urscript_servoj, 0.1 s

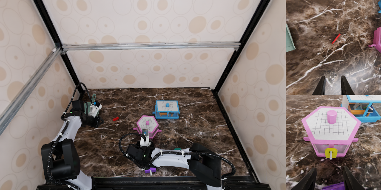R joints 70 112 72 -28 54 61, 267 34 85, 83 -7 -56, -6 -100 4, 46. L joints 15 93 67 -40 28 27, 376 320 124, 46 -36 -81, -36 -91 20, 24. Camera -109 38 907, 67 2 -74, 2 -100 -1
servoj([1.2274, 1.9604, 1.2554, -0.4943, 0.9377, 1.0708]) # right
rq_move(131) # right
servoj([0.2576, 1.6156, 1.1651, -0.7055, 0.4832, 0.4636]) # left
rq_move(190) # left

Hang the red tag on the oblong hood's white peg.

servoj([1.2432, 1.9392, 1.3470, -0.6042, 1.0594, 0.9088]) # right
rq_move(128) # right
servoj([0.2099, 1.7664, 1.2644, -0.6975, 0.5107, 0.7155]) # left
rq_move(194) # left
